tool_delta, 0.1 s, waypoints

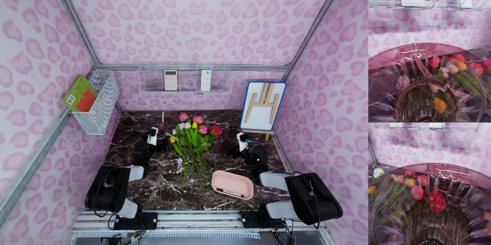R 259 728 463, -44 16 89, 90 1 44, 93. L -143 723 500, 36 14 92, 93 1 -37, 93. Camera 885, -1 77 63, 100 1 0

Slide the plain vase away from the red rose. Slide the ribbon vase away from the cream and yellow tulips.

R504504501499502499500 L503497502502501498500
